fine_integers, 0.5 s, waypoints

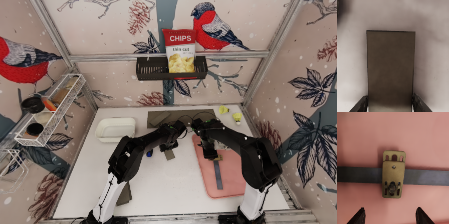R 310 -219 65, 1 -31 -95, -100 5 -3, 57. L 385 25 16, 28 12 -95, 33 -94 -2, 50. Camera -62 18 811, 68 -1 -73, -2 -100 -1
30982,-21900,6528,20057,-21096,3501,5662,38504,2482,1602,-29937,-5073,-4540,4977

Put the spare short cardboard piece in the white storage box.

30996,-21909,6543,20058,-21091,3517,5734,38901,2732,11055,-30041,-5126,-4734,3729
